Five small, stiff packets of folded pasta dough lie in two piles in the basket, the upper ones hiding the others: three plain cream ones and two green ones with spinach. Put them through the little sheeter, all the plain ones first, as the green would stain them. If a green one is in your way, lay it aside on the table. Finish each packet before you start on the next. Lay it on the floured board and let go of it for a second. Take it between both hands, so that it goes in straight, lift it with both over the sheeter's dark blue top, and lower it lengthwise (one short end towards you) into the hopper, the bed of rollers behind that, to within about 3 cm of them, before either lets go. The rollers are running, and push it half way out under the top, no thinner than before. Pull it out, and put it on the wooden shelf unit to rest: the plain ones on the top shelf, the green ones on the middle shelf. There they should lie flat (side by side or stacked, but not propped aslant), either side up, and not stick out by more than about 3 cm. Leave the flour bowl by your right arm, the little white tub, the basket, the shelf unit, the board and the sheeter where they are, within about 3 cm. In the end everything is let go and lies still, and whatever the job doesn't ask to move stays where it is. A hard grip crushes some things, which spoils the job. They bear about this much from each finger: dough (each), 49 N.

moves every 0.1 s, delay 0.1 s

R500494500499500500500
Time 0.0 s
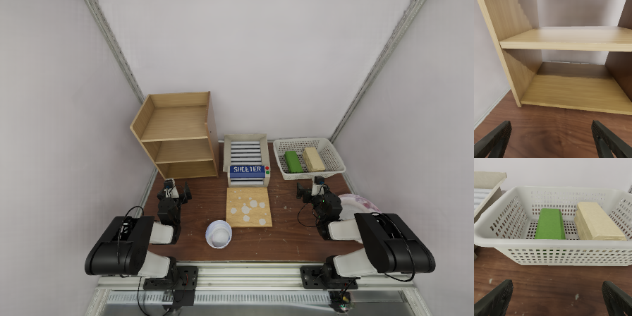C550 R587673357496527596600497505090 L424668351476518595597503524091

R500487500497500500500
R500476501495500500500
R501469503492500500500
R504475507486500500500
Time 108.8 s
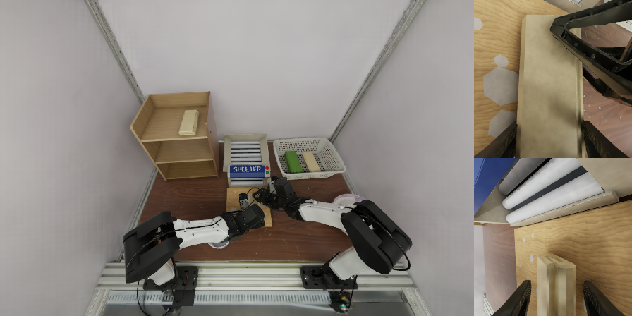C550 R524685342440567544573568495052 L520685319540578548588453502070

R499497503502502501495 L500499502
R500498503502501501495 L500499502
R500498502501501501494 L500499502
R500499502501501501494 L500499502
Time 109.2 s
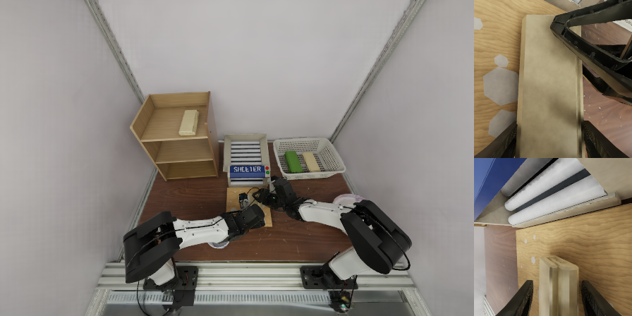C550 R523684343440566545572569495046 L520685319540578548588453502070

R501500501500501500495
hold
R501501499
R501501499
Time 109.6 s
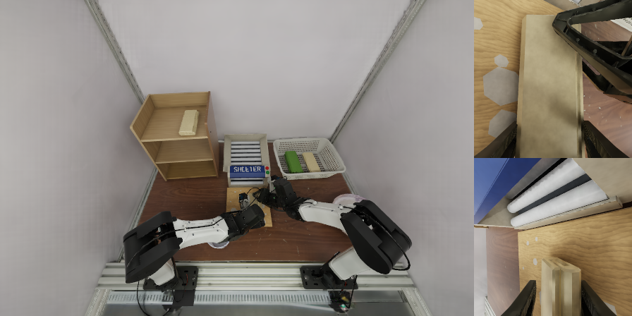C550 R523684343440566546572569495041 L520685319540578548588453502070

hold
R501501499499500500495
R501501499500500500495
R501501499500500500494
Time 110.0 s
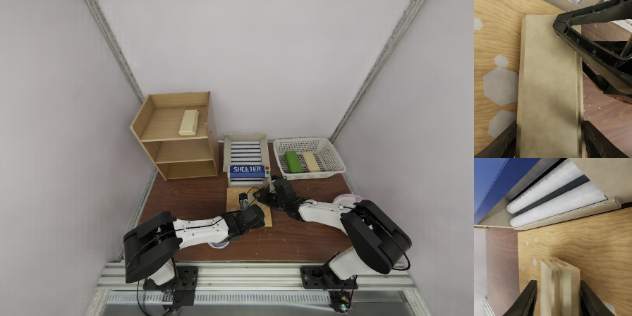C550 R524684343441566546572569495038 L520685319541577549588453502070

R500501499500499500494
R500501498499499500494
R499501498499499501494
R498500498499499501494
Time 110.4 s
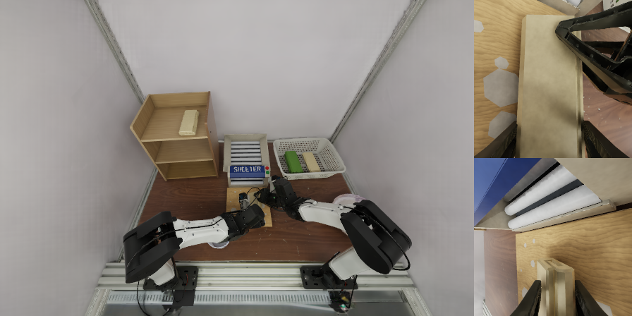C550 R524684344442566547573568494031 L520685320540577549588453502070

R498500498499499501495
R498500498500499501495
R498500498500499501507
R498500498
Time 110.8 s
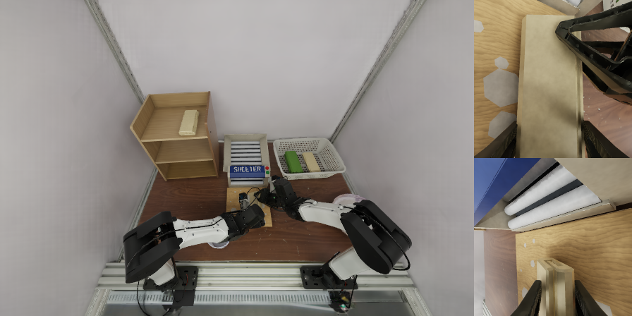C550 R524684344442566547573568494031 L520685320540577549588453502070

R498500498
R499500498
R499500498
R499500498
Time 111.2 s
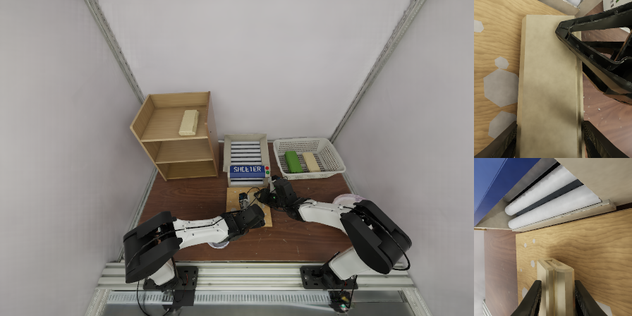C550 R524684344442566547573569494030 L520685320540577549588453502070

R499500498
R499500498
R499500498
hold
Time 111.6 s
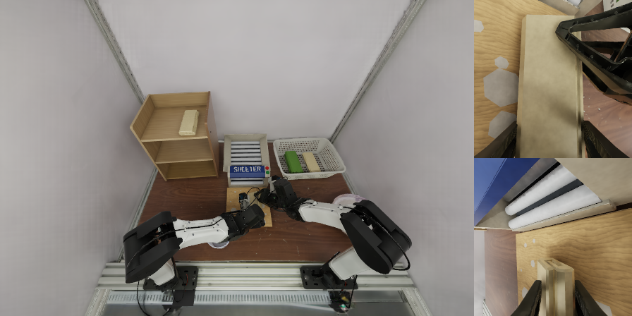C550 R524684344441566547572569494030 L520685319540577549588453502070

hold
hold
hold
hold
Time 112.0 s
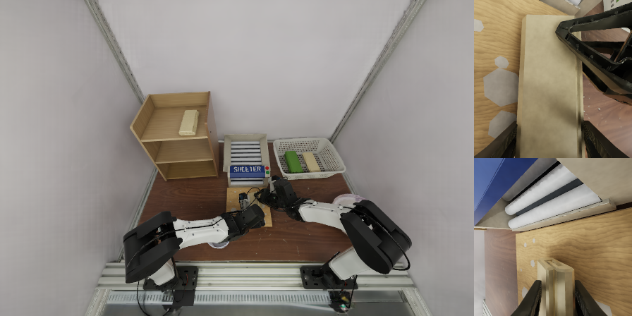C550 R524685344441566547572569494030 L520685319540577549588453502070

R500495500 L500495500501500501500
R501490500501500501500 L499490500
R501480500502501503500 L499481500502500503500
R501471500503501504500 L498472501503500504500
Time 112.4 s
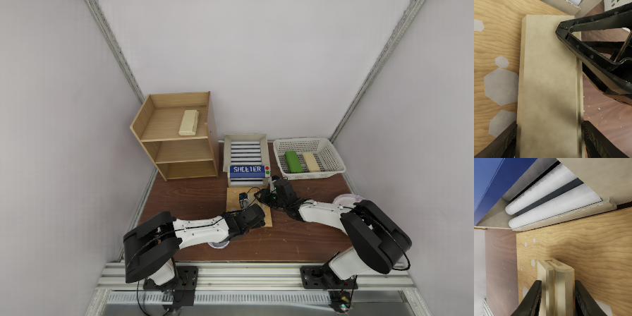C550 R524684343441565547572569494030 L520684319539578549589454502070

R500459500504501506500 L497461502504501506500
R499452501504501507500 L496455502505501507500
R498445501504501508500 L495449503506501509500
R497440502504500509500 L494445503508501510500
